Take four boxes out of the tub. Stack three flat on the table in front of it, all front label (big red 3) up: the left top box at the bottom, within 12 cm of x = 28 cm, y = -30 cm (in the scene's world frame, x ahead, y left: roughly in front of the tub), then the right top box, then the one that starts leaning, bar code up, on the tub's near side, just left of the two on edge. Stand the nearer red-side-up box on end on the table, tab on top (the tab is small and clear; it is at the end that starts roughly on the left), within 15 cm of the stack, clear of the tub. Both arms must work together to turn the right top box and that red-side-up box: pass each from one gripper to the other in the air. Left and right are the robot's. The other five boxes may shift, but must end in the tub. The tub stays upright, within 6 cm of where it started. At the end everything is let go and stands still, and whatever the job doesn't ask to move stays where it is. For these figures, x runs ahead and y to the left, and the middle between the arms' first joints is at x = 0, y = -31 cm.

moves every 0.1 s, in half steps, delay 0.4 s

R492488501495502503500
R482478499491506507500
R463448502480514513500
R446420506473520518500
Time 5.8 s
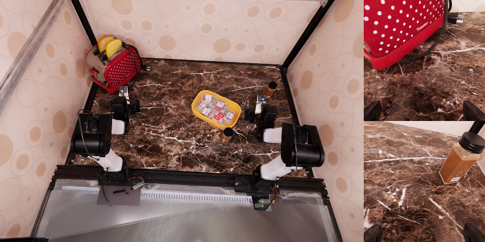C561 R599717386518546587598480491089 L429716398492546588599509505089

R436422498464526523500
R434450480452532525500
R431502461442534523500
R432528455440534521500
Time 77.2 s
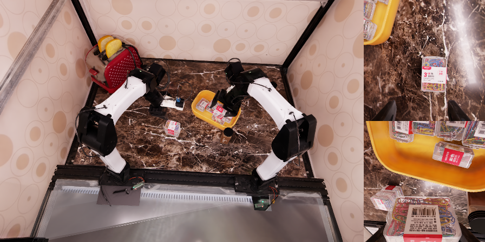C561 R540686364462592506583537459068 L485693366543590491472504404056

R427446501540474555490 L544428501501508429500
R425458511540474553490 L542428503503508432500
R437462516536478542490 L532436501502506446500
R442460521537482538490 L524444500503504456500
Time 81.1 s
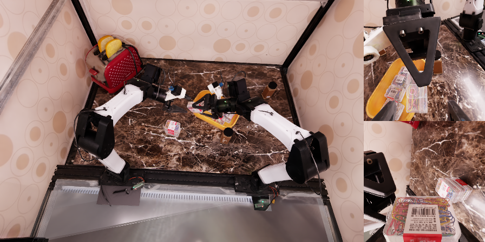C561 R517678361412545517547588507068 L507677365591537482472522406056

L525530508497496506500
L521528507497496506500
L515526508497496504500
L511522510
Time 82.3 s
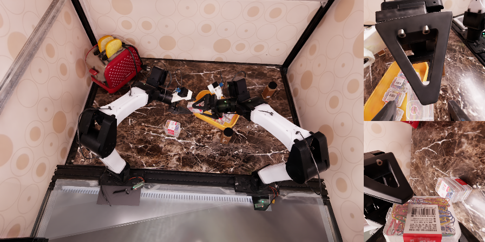C561 R518679361413545517547588507068 L513681366591538482473520406056

hold
L500498500500500500460
L500498500500500500460
L500498500500500500472
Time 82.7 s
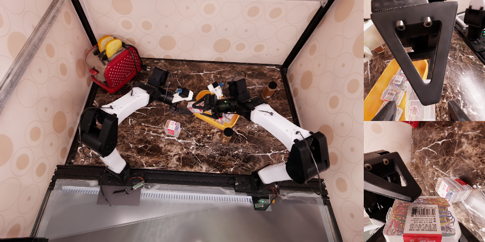C561 R518679361413545517547588507068 L513682366590539482473520406056

L500498500500500500486
L500498500500500500486
L500498500500500500486
R500500500500500498522
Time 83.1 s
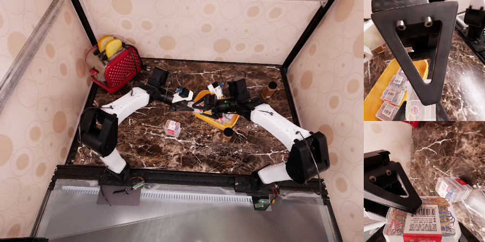C561 R518679361413545517547588507068 L513682366590539482473520406024

R500500500500500498522
R500502500500500498515
R502506500
R502508498
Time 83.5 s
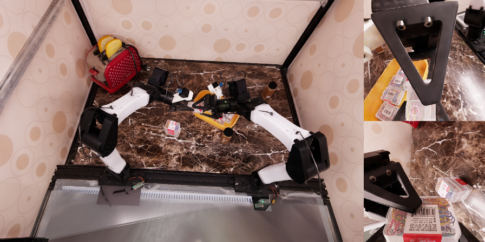C561 R518679361413545517547588507070 L513682366590539482473520406024

R502508498
R509502497
R515498496
R535484493 L498498500
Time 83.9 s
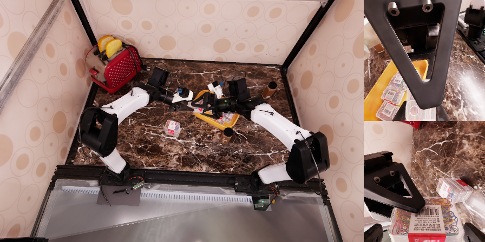C561 R517678362412545518547588507088 L513682366590540483473520406024

R554470488504500499500 L494498499
R564464490517500493500 L466508497497490506490
R562466490526498488500 L440518495494482513490
R552480492529496482500 L416526491493476519490
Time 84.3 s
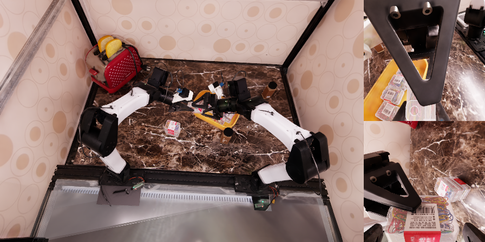C561 R519678361413547518548587505088 L513682366590540482473519406024

R545494499530498478500 L405524489493472521490
R540500502530500478500 L405526485492472523490
R538502506527502480500 L406534481490474525490
R534500505527502482500 L406538481490474525490
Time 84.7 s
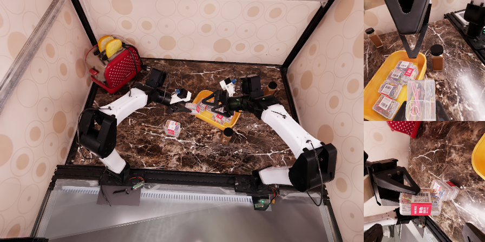C561 R529673362416547526551585511088 L509684366589542485477515404024

R531504507523502481500 L406540481488474524490
R522510503514500486500 L406544479488474524490
R512514500505500491500 L408548478488474526490
R506516499 L415550477488476524490
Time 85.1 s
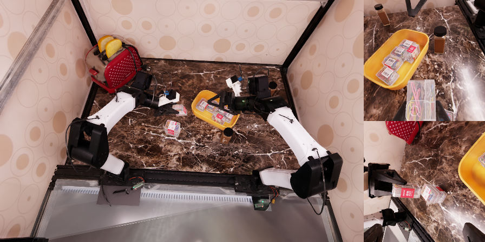C561 R535671362420550534559577523088 L494687365586551497490509401024

R503514496 L423560478488476524490
R501512496 L428570481488476524490
R501512496 L432574481490476525490
R501512496 L440578484492478523490
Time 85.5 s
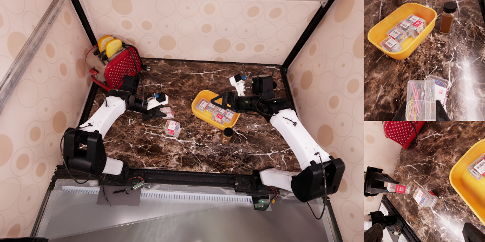C561 R538670363424552539564572529088 L480692364579561506505503400024

R501512496 L449574490495480519490
R500508498 L460562498500484516490
L473552504502488510490
L483546505505492507490
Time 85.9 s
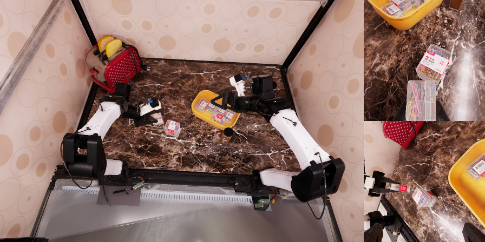C561 R538671363424552539564571529088 L469702361571570510518496402024

L489544504504496503490
L491534505
L493530505
L495526503
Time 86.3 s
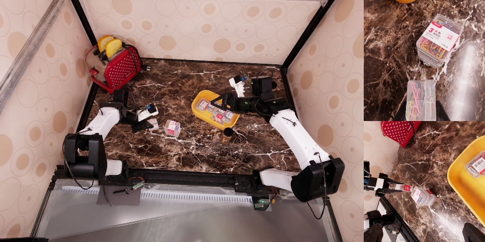C561 R538672363424553538564571529088 L464712359564575513524496403024

L494528499
L494524497
L494524497
L494524497
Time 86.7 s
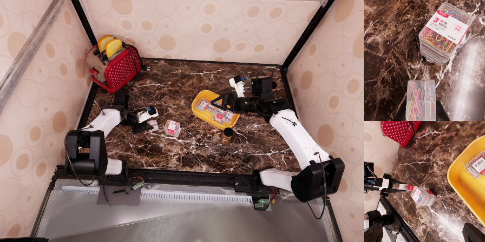C561 R538672363424553538564571529088 L463716360564576514525496403024

L494522497
L494520497
L494518497
L495516495
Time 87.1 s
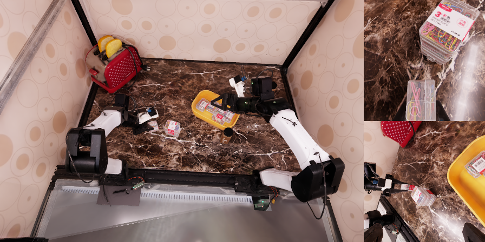C561 R538672363424553538564571529088 L463719360564576514525497403024

L495514495
L495512495
L495510493
L495510493
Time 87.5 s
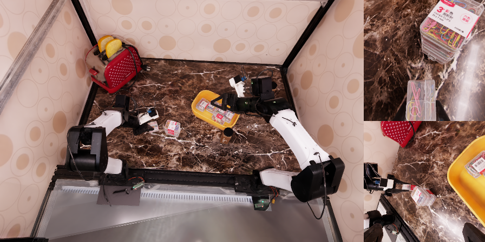C561 R538672363424553538564571529088 L463720360564576515525497403024

L496504497
L496504497
L498504498
L498504498
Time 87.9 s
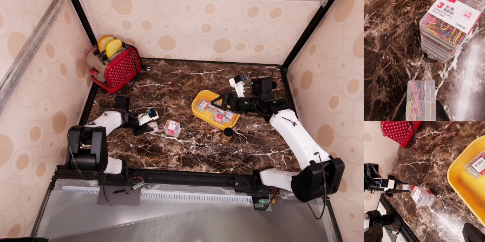C561 R538672363424553538564571529088 L463721360564575515526497403024

L498504498
L498504498
L498504498499500504533
L498504498499500504533
L498502498500500502523
hold
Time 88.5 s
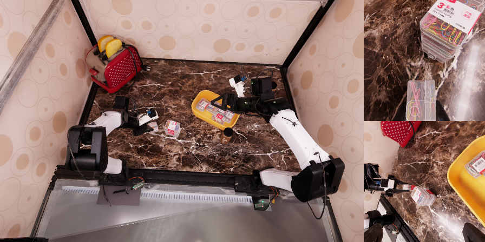C561 R538672363424553538564571529088 L463721360564575515526497404024

L504496501
L504496501
L498488500
L494482499
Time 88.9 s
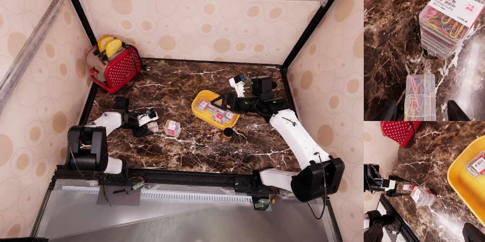C561 R538672363424553538564571529088 L462722360563576515527497404055

L483460493
L471436493
L461408492
L460396484
L466394472497504495500
L473396463493506493500
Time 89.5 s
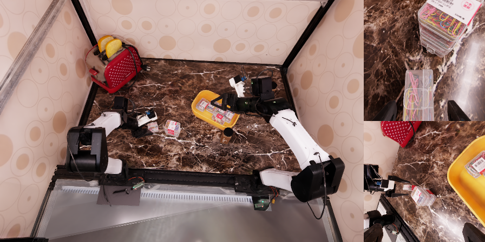C561 R538672363424553538564571529088 L460721359562577515527497404055

L489428464491506493500
L503458468491506493500
L513480472491506493500
L511484481495504493500
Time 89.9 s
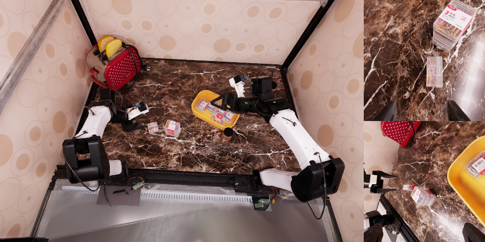C561 R538672363424553538564571529088 L452706361560577520529502404055

L509482491497502493500
L507482495499502494500
L506484499501502494500
L504488499
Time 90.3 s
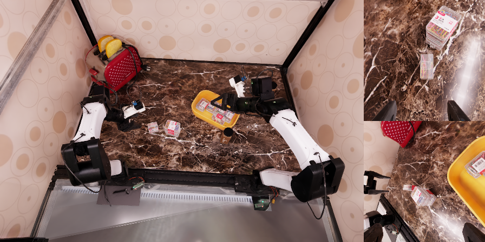C561 R538672363424553538564571529088 L450701358561578516528499404055

L502494498
hold
hold
hold
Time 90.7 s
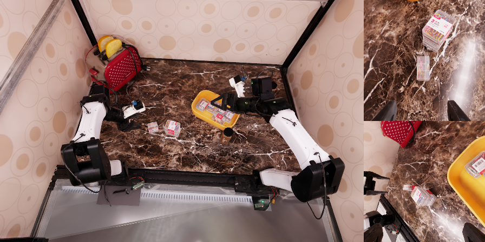C561 R538672363424553538564571529088 L451699357563577515526497404055

hold
hold
hold
hold
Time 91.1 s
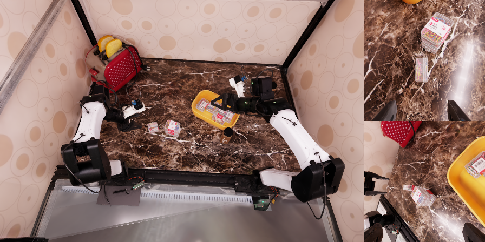C561 R538672363424553538564571529088 L452699357564576515526497403055

hold
hold
hold
hold
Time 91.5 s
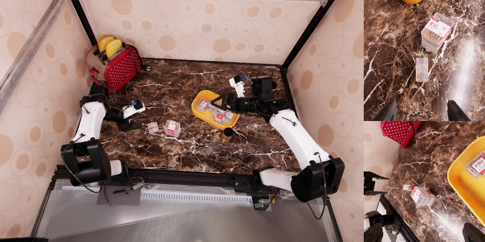C561 R538672363424553538564571529088 L451699357564576515526497404055

hold
hold
hold
hold
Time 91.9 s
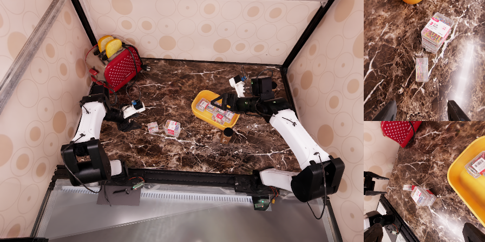C561 R538672363424553538564571529088 L451699357564576515526497404055

done
